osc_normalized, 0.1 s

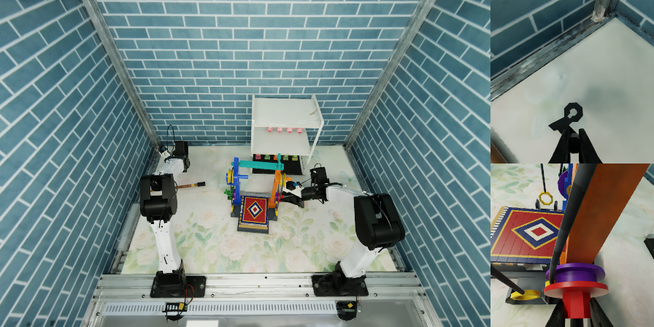R 338 -119 84, 15 86 -50, 99 -10 12, 24. L 526 426 68, 44 55 -71, 79 -62 1, 10. Camera -122 58 892, 63 -1 -78, -1 -100 0

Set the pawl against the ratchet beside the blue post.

[0.000, 0.000, 0.000, 0.000, 0.000, 0.000, 1.00, -0.007, -0.015, 0.005, -0.019, 0.011, 0.008, 1.00]
